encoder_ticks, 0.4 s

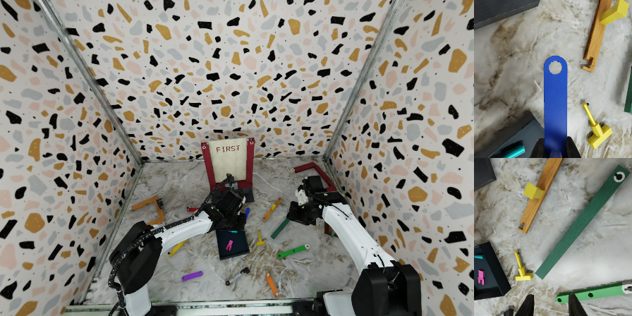R joints 3 82 64 -56 -16 18, 296 -242 138, 24 28 -93, -18 -93 -33, 29. L joints -45 110 74 -23 7 -28, 313 -41 75, 27 -46 -85, -38 -86 35, 16. Camera -43 -27 865, 68 0 -73, -2 -100 -2
2084,2986,2772,1414,1871,2258,29,1535,3296,2888,1785,2133,1730,16

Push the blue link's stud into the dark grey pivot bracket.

2127,2993,2646,1948,1529,2594,35,1602,3107,2583,2270,2339,1378,0
